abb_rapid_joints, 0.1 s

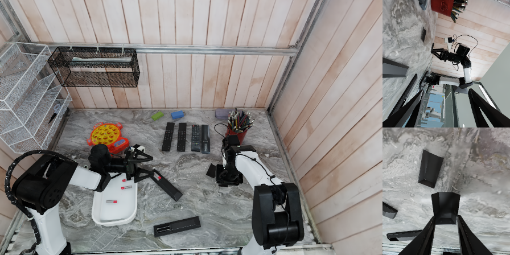R joints 8 96 65 -53 -4 11, 307 -251 64, 8 9 -99, -5 -99 -10, 40. L joints -16 114 42 71 74 -104, 322 45 143, 0 -100 0, 26 0 97, 81. Camera -86 -97 879, 64 -1 -77, 2 -100 3
T_ROB_R: MoveAbsJ [7.9,96.2,64.9,-53.3,-4.0,11.4], vmax, fine, tool0;
T_ROB_R: g_MoveTo 39.8;
T_ROB_L: MoveAbsJ [-15.6,114.2,42.2,70.8,74.3,-103.8], vmax, fine, tool0;
T_ROB_L: g_MoveTo 81.2;

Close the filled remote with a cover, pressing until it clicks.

T_ROB_R: MoveAbsJ [8.2,90.1,59.4,-44.8,-11.2,1.7], vmax, fine, tool0;
T_ROB_R: g_MoveTo 34.4;
T_ROB_L: g_MoveTo 82.4;
